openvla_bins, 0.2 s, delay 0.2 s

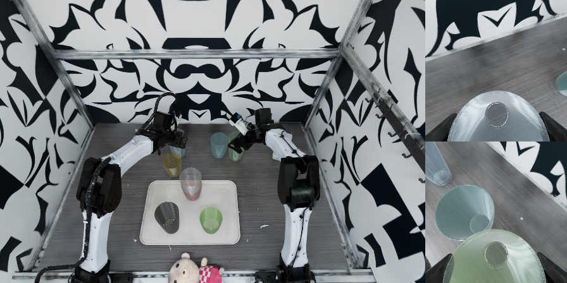R 107 -10 1025, -55 10 83, 63 -61 49, 89. L -160 -24 1033, 23 -6 97, 94 28 -21, 89. Camera 919, 1 -63 -78

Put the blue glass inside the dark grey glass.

128 128 126 128 127 127 168 128 128 128 128 128 128 169
